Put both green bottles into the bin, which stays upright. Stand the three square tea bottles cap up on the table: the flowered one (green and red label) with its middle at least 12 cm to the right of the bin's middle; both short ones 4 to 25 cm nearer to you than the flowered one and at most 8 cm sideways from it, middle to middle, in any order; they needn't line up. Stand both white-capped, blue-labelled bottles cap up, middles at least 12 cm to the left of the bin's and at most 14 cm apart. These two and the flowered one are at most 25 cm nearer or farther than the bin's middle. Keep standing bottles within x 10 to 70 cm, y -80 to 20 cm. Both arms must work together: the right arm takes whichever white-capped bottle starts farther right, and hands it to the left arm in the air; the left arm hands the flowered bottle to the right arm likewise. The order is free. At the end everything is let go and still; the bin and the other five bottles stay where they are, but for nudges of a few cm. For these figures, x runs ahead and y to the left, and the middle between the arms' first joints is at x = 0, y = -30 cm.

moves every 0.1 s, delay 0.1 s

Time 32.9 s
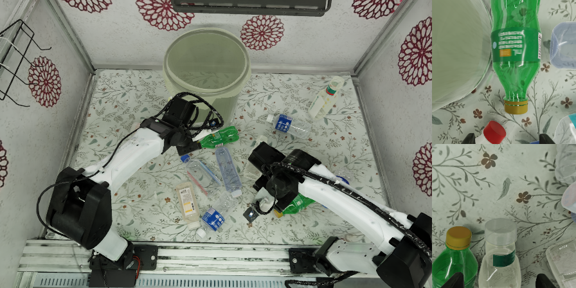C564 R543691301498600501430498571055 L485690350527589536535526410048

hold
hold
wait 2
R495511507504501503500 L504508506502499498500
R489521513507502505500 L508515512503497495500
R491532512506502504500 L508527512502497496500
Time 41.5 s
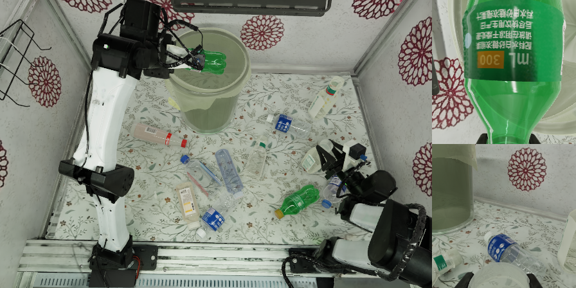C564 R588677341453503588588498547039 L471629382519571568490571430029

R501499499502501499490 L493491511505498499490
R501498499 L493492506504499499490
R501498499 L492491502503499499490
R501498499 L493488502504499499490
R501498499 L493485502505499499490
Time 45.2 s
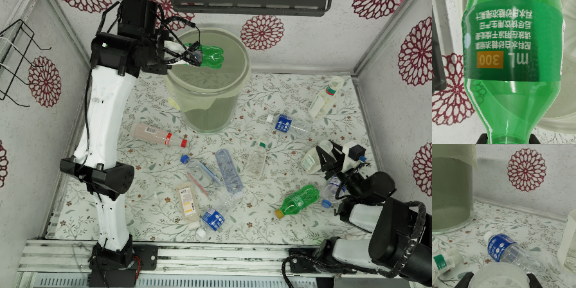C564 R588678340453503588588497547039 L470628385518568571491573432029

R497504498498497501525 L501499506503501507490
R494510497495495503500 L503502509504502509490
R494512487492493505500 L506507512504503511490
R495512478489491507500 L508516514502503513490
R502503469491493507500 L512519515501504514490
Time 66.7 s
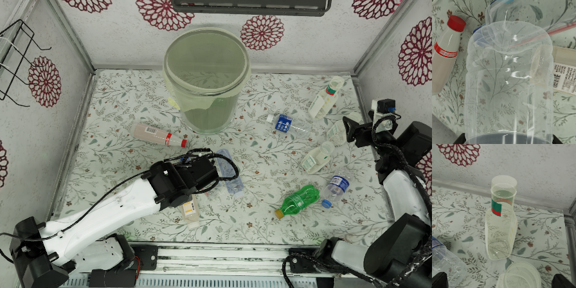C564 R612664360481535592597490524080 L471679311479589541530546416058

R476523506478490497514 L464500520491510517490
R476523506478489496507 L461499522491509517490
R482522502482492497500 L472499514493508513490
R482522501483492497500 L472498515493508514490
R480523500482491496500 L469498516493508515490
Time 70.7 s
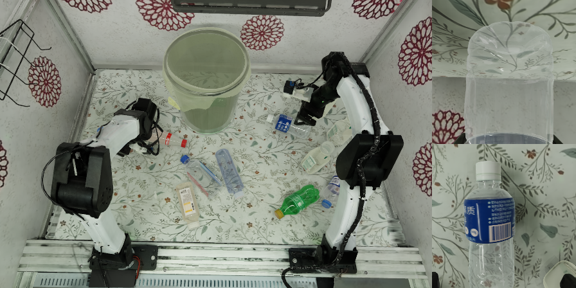C564 R577689377475596514538497593093 L411696349422561512488504401058

R498503494497499500500 L499501496
R500499497 L500501498
hold
hold
hold
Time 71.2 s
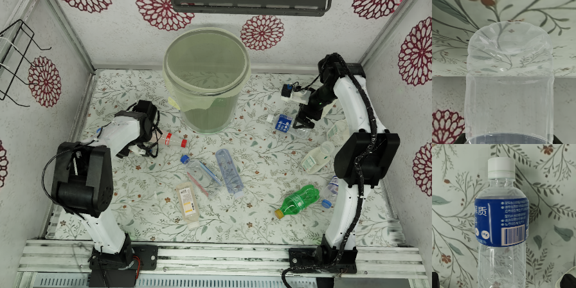C564 R577691375475596509536501593093 L411696348420559511487501401058

R500509508504500499500
R499519515508500498500
R496531512507500498500
R494534508506500498500
R493528507505500498500
R495523507505501499500
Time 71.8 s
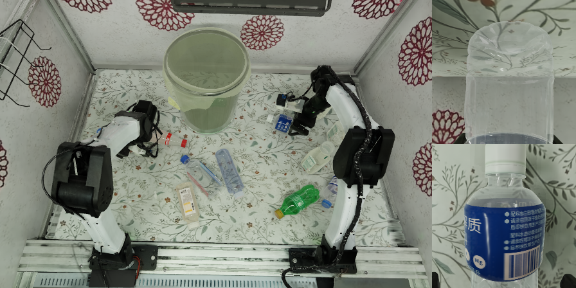C564 R575704374476597507535502594093 L411696348420559511487501401058

R497516507505501499500
R499514504503502499500
R499507505503502499500
R499502505503502500500
R499501504
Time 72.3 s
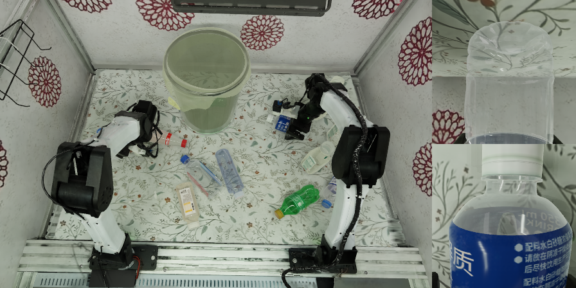C564 R574710374477597508534500594093 L411696348420559511487501401058

R500501503
R500500502501502500460
R500500502501502500460
R500499501500502500469
R500500501500501500484
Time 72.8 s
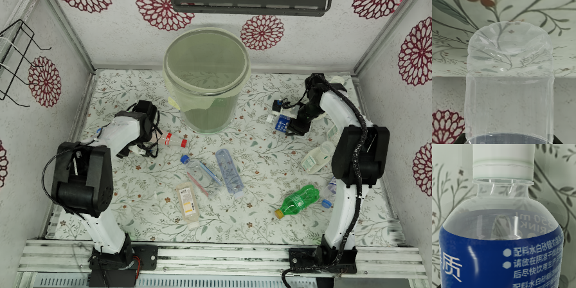C564 R574711375477597509534499594059 L411696348420559511487501401058

R500500500500501500485
R500500500500501500485
R500499500500500500485
R500500497499500500490
R500500494497500500490
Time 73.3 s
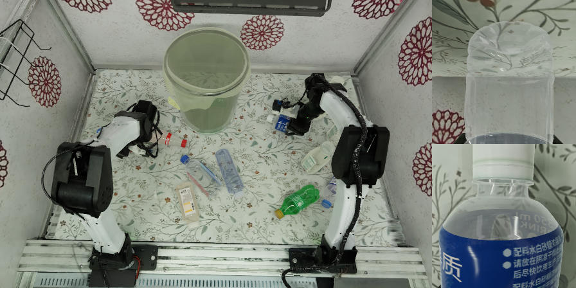C564 R574711375477597510536499593059 L411696348420559512487501401058

R500493490496500500490
R500486487495500500490
R497470491496500502490
R493455497499499504490
R483445500504499509490
R473444495505498515490
R461447479504497521490
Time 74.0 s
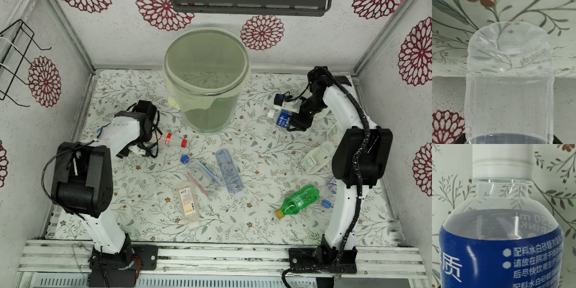C564 R573702375474596509536500593059 L411696348420559512487501401058

R452448471504496525490
R450455467503496526490
R452460472504496525490
R458467478504497523490
R460470479504497523490
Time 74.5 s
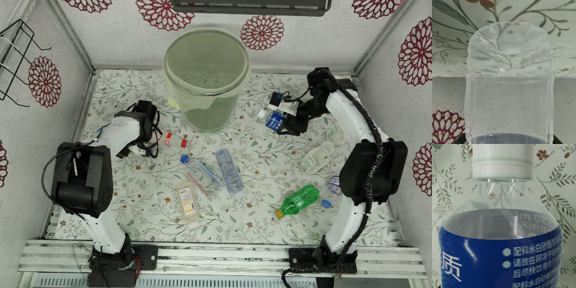C564 R558689363452587509532507594059 L411696348420559511487501401058

R460469479504497523490
R461468479504497522490
R460466479505496523490
R460466478505496523490
R462467479505496522490
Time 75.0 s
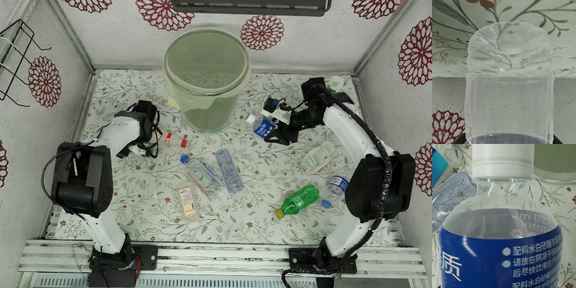C564 R545684353435575508527513595059 L411696348420559511487501401058

R464468479504495521490
R468470480504495520490
R472473482503495518490
R476475484503496516490
R482477491504496512490
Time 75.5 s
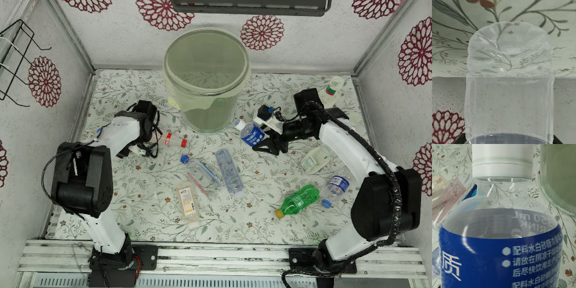C564 R534679343422562506521517596059 L411696348420559511487501401058

R486479492504497510490
R488481492503497509490
R490484490502496508490
R490484490502496508490
R491484491503496507490
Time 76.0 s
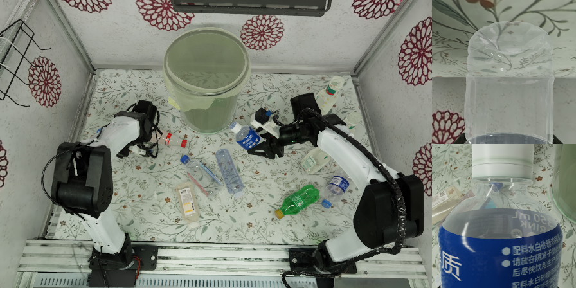C564 R530677340418557504518518597059 L411696348420559511487501401058

R491485490503496507490
R491484491503496507490
R492484493503497507490
R494485495503497506490
R495485497503498506490
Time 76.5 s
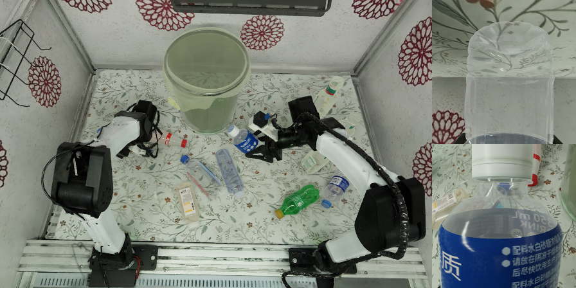C564 R528677337417556502516519597059 L411696348420559511487501401058

R495485499503498506490
R496486499503498505490
R496486499503498505490
R496486498503497505490
R496487499503498504490
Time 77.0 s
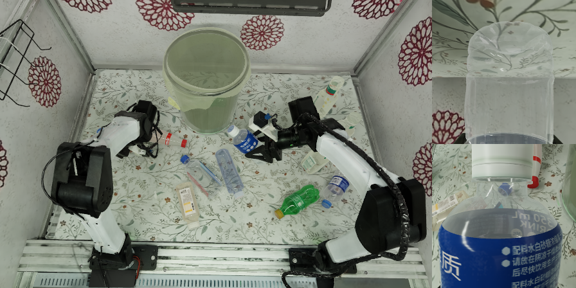C564 R528677337416555502516520597059 L411696348420559511487501401058

R497490500502498503490
R498493501502499502490
R499496502
R500497502
R500498502
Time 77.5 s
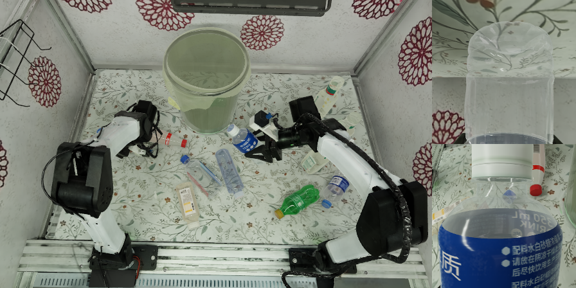C564 R527674336414551502513519597059 L411696348420559511487501401058

R500498502
hold
hold
hold
hold
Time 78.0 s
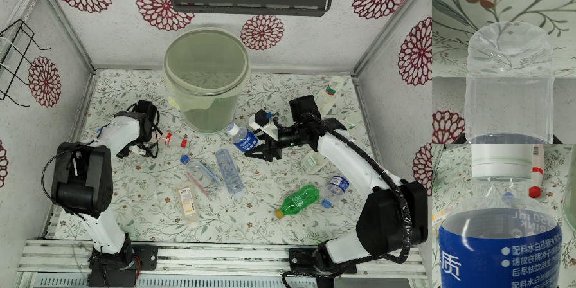C564 R526673336414551502513518597059 L411696348420559511487501401058

L500499500500500500537
L500500500500500500537
L499499501500500500524
L499497502
L498497502
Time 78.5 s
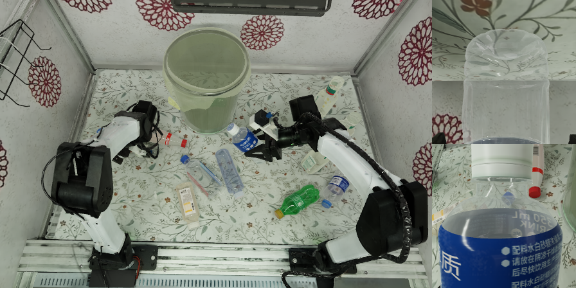C564 R526673336414551502513518598059 L411697347421561511487500401093

L498497502
L498497499500499502500
L498497495499498502500
L503492493499497502500
L508486493499497502500
L513479492499497502500
L519475492499498502500
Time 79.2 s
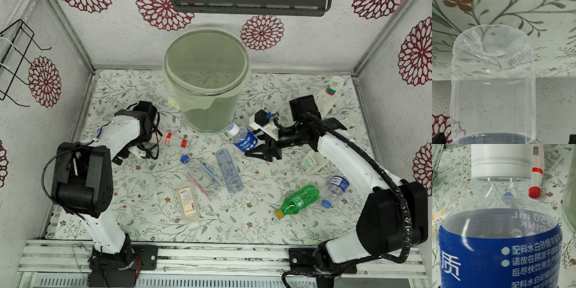C564 R526673336414551502513518598059 L412695345421561507489498401093

L525472493500498501500
L529470496502498500500
L532473490504496495500
L532479481504494491500
L534487472504493487500
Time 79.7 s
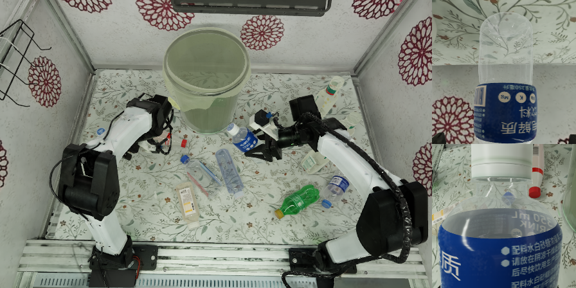C564 R526673336414551502513518598059 L423685345422562510489501401093

L537490470506492484500
L536492474506492484500
L539498476506492483500
L541502478506491483500
L543503480507491483500
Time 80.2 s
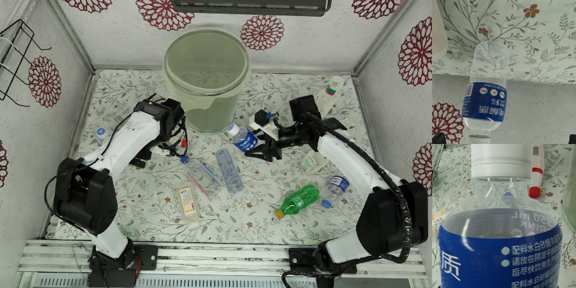C564 R526673336414551502513518598059 L436681336434574511495510401093

L545504480507491483500
L545504481507491482500
L546504481507491482500
L533503485505492487500
L534504485505492487465
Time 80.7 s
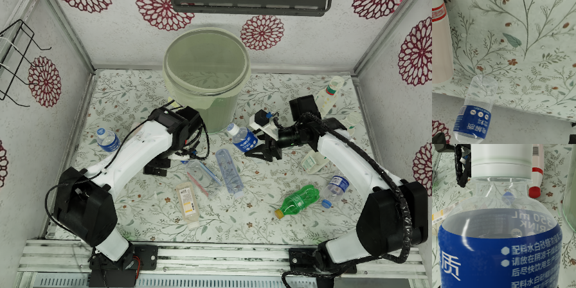C564 R526673336414551502513518598059 L452681330447584514503518402093

L537505485505493487465
L544505483506493486481
L535505487506494488500
L534505487506493488500
L537505486506493488500
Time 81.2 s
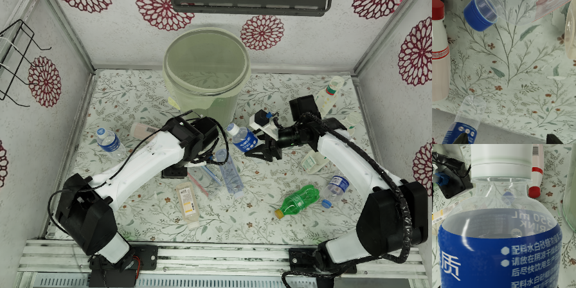C564 R527673336414551502513518598059 L467682324460590517510523403059

L543506484507493487500
L536506487505495489500
L536505488505494488500
L537505487506493487500
L543505485507493486500
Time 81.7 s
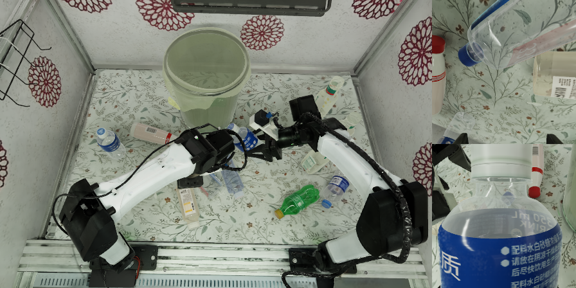C564 R527673336414551502513518598059 L479683318470593521516527405059

L538505487505495488500
L538505488505494488500
L540505488505494487500
L546506486506494486500
L541506488505495488500
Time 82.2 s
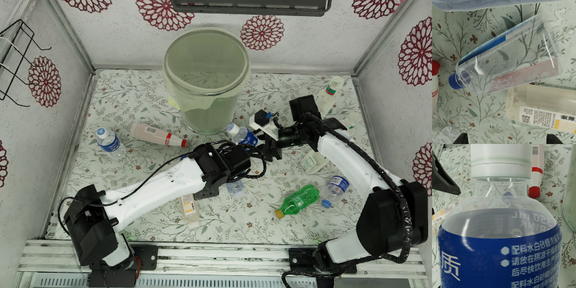C564 R527673336414551502513518598059 L492684311480594527522531407059

L543506490504494487500
L546506492504494486500
L552506490505494484500
L546505491504495486500
L546505491504495485500
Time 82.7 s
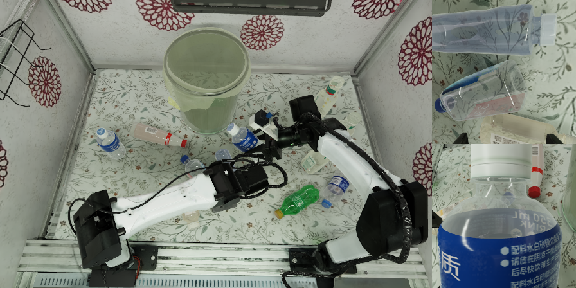C564 R527673336414551502513518598059 L505685306491595531528532409059

L549504492504494484500
L554504490504494483500
L548504492504495485500
L548504493504495484500
L549503493504494484500
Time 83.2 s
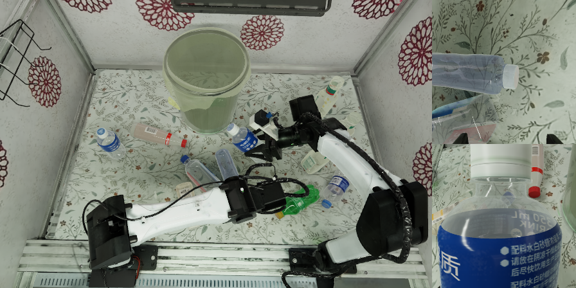C564 R527673336414551502513518598058 L520686300505594534535531412059

L556503492505494482500
L549502494505495484500
L547502494505495484500
L545502495504495485500
L546501495504495485500
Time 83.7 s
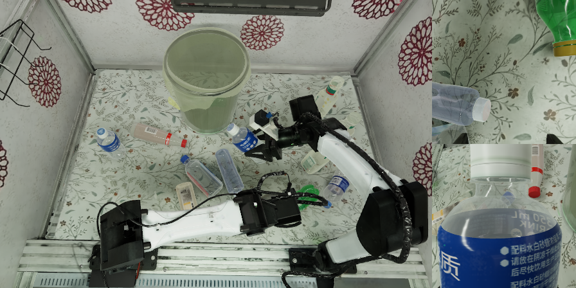C564 R527673336414551502513518598058 L534688295517591537542527414059

L543502494504496487500
L533502497504496489500
L529502498503497491500
L526502498503498492500
L525503498503498493500
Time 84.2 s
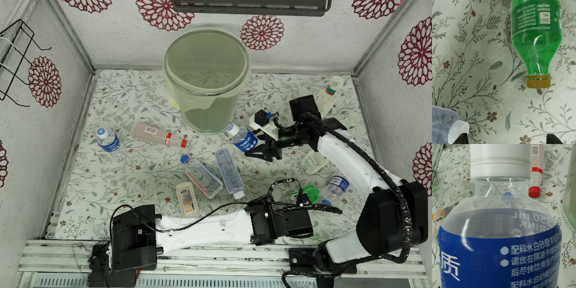C564 R527673336414551502513518598058 L543689292525589539547525415059

L523503497503498493500
L522503498502498493500
L521502498502498494500
L522502499502499494500
L521503498502499494500
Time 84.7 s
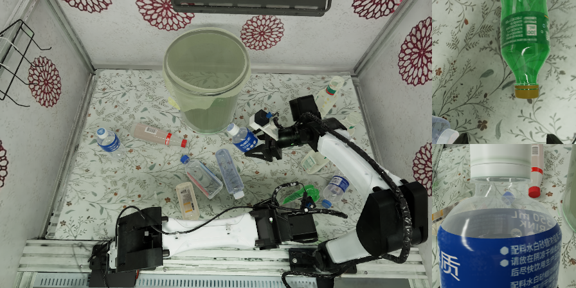C564 R527673336414551502513518598058 L547690290527588540547524415059

L517503499502499495500
L515502500502499495500
L514501501502498496500
L513501502502498496500
L513502501502498496500
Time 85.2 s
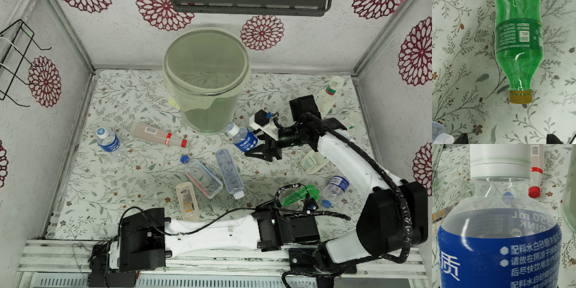C564 R527673336414551502513518598058 L549690289529587540548523415059

L511502501502499496500
L510502501502499497500
L507500501501499497500
L505499501
L502499501
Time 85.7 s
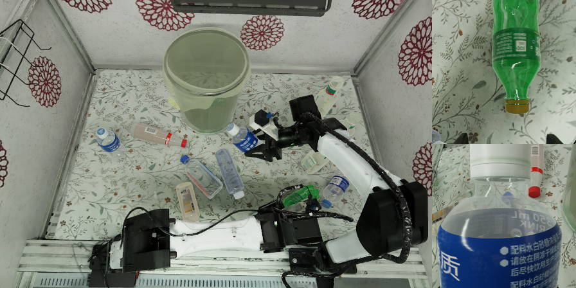C564 R527673336414551502513518598058 L551691289531586542549523416059

hold
hold
hold
hold
L505509503501499499500
L511517506502498497500
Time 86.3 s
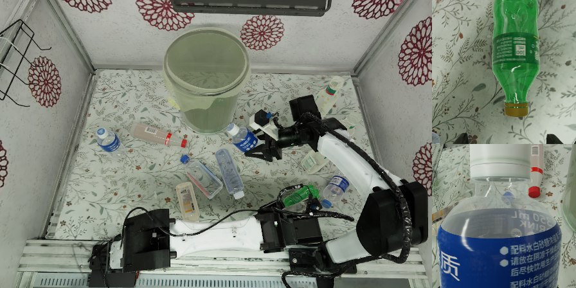C564 R527673336414551502513518598058 L552690290532585542550523416059

L514531507502497498500
L513541507
L506544508501498502500
L501542508500499503500
L497533507500499503500
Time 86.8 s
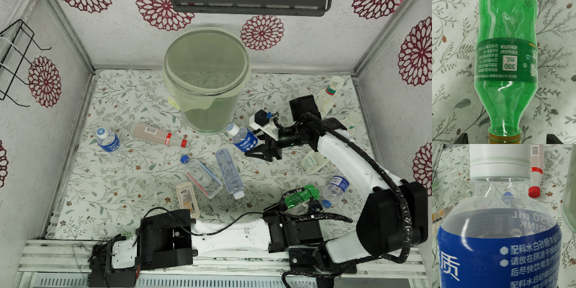C564 R527673336414551502513518598058 L557702291532584544552524418059

L496525506
L495516506
L494511505
L494508505
L493508505500499503500
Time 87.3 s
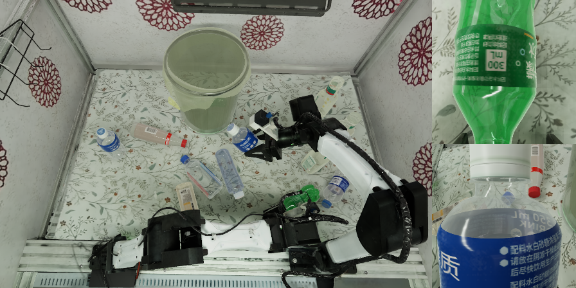C564 R527673336414551502513518598058 L558708291532584544552523418059

L492508505500499504460
L492508505500499504460
L492507504500500503477
L493506503500500503489
L493506502500500503489
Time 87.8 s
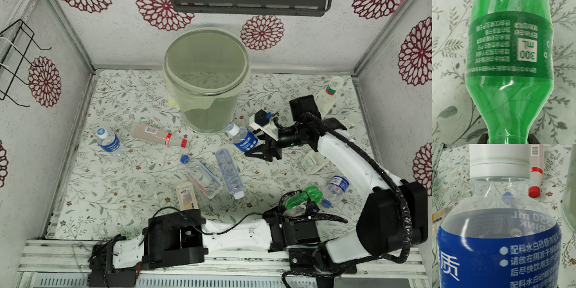C564 R527673336414551502513518598058 L558709292531584545552524418029

L493506501499500503489
L490507500499500505490
L488508499499500506490
L484501499498501508490
L480493498498502510490
L479475498498505510490
L478457498498508510490
L475438499498512509490
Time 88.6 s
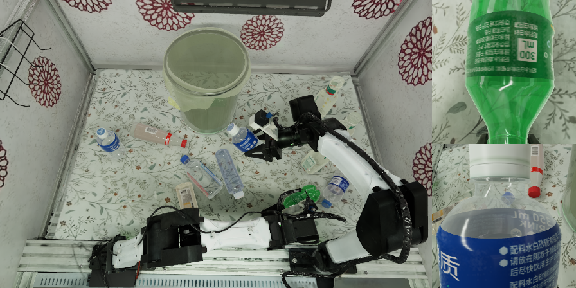C564 R527673336414551502513518598058 L555707294527585545550527418029

L474424499497516506490
L473414501498519502490
L485429499498515498490
L483431499499517498490
L479435499499519499490
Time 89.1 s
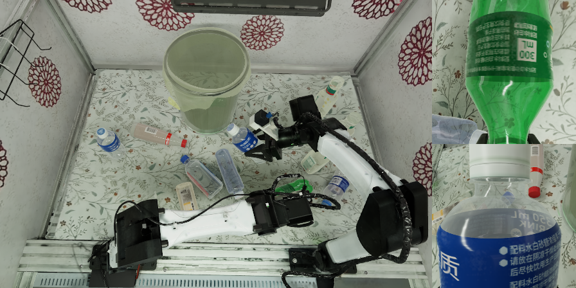C564 R527673336414551502513518598058 L542687297522589539533531411029

L469429501498522500490
L465419505499522497490
L479433501500518495490
L478437499501519495490
L474441501502520496490
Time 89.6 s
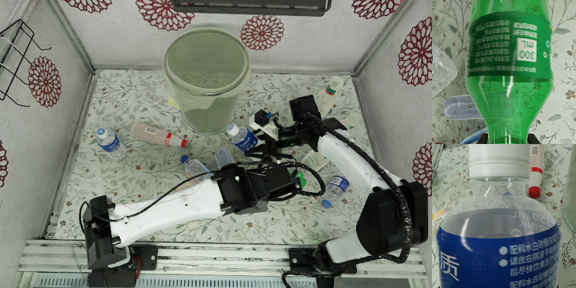C564 R527673336414551502513518598058 L529668302525591534515531406029

L466435506502521496490
L461425514505519493490
L462422515508519492490
L464427517509519492490
L465433519510518493490
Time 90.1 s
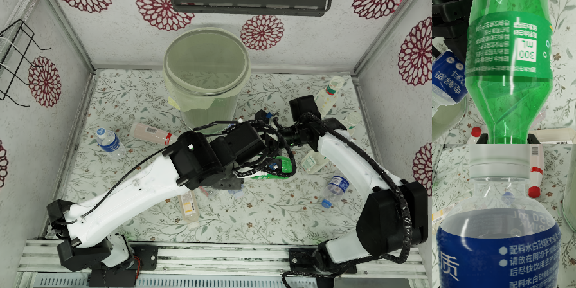C564 R527673336414551502513518598058 L514648312530589533499535406029

L466438525512517494490
L467440529514516494490
L474449527515514495490
L482460525514512496490
L488469523512511497490
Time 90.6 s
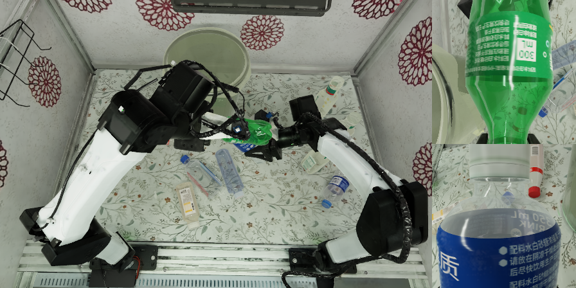C564 R527673336414551502513518598058 L497629328536583543492549413029

L495474517510509497490
L495473521512507497490
L494473523513506497490
L490472530514505498490
L494473526513505497490
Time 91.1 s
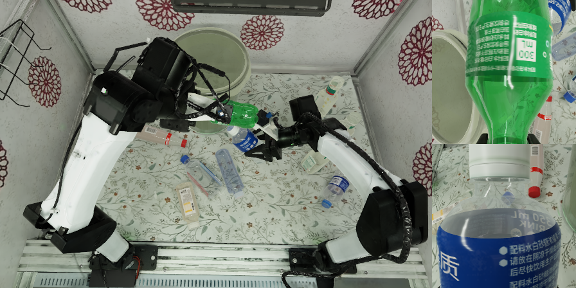C564 R527673336414551502513518598058 L489625339533580549487556418029

L496474528514505498490
L496475530515505499490
L493474537517504499490
L496474532516503499490
L495474533517503500490
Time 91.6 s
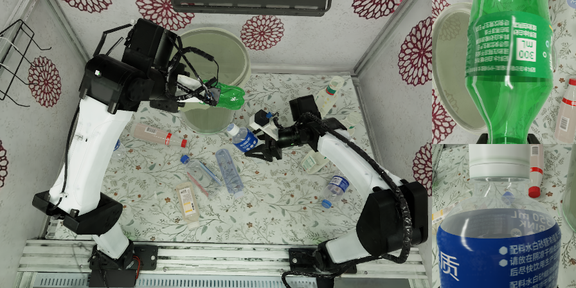C564 R527673336414551502513518598058 L483624352529578556483562423029

L495473536518503501490
L491473541519501502490
L494474536518501501490
L494476536517501501490
L494476535517502501490
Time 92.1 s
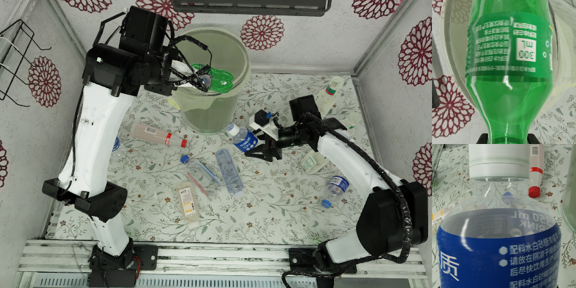C564 R527673336414551502513518598058 L477625364523574563479567429029

L494476536517501501490
L495476533516501501490
L500474525515502500490
L502473520514502499490
L502474517513502498490
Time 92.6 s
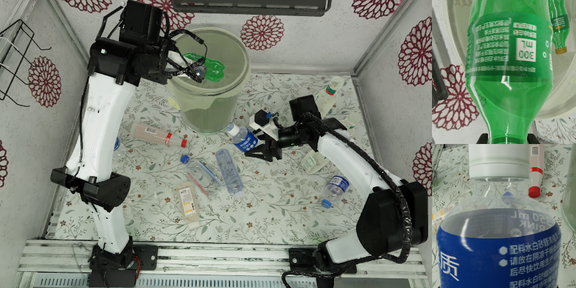C564 R527673336414551502513518598058 L472627377517570569475571434029

L503475515512501497490
L503476514511501497490
L504476513511501497490
L504475513511501497490
L504477512510501497490
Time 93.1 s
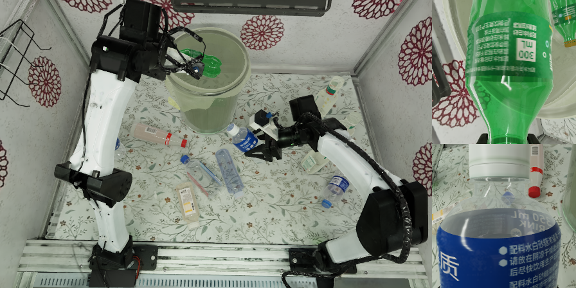C564 R527673336414551502513518598058 L470627381514569571474572436029

L504476511510501496490
L505477508510502496490
L506476505509502496490
L508476503509502496490
L509475502509502496490
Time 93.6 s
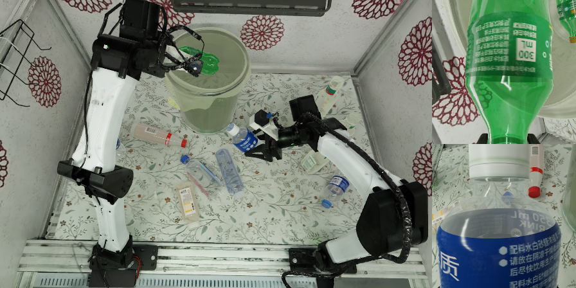C564 R527673336414551502513518598058 L469628384513568572474573437029

L509476502509502496490
L509476502509502496490
L508477501508502496490
L506480499506502496490
L504483498505502497490
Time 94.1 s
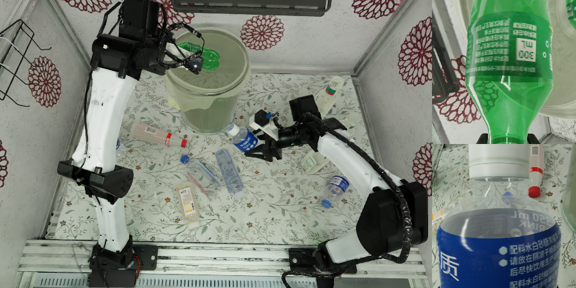C564 R527673336414551502513518598058 L469626385514565575474575439029

L504489497503501498490
L503495497
L501497496
L501498496
L501498496
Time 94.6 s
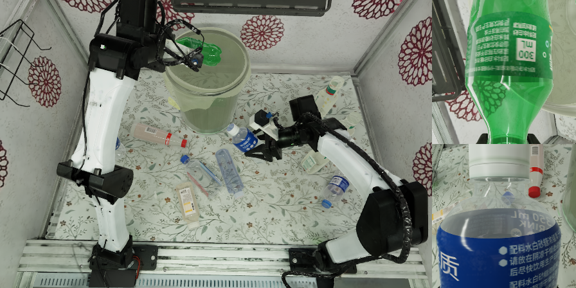C564 R527673336414551502513518598058 L470622385516562577476578443029

L501500498
L501504500
L501507501
L501507502
L500506502
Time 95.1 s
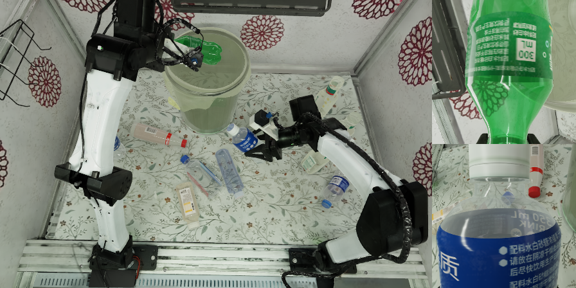C564 R527673336414551502513518598058 L470620384516560578476579444029

L500504501
L500503501
L500503501
L500503501
L500506507501500505490
L499509513503501511490
L504518521503502517490
L508527528503502520490
L512534533502503522490
